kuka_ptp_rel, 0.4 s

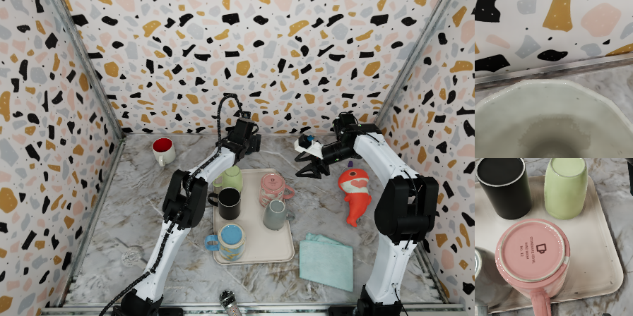R joints 3 117 104 -66 -49 -76, 419 -153 192, 8 76 -64, 99 -10 1, 60. L joints -28 149 130 -16 -12 -10, 629 12 110, 80 -20 -56, -22 -98 3, 83. Camera -120 64 882, 64 -2 -77, -1 -100 1

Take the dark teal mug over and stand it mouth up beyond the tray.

R: PTP_REL {A1 -0.08, A2 1.31, A3 2.28, A4 -2.21, A5 2.08, A6 -4.84}
R: GRIP(60.4)
L: PTP_REL {A1 0.16, A2 1.90, A3 0.29, A4 1.56, A5 0.38, A6 -0.02}
L: GRIP(41.0)
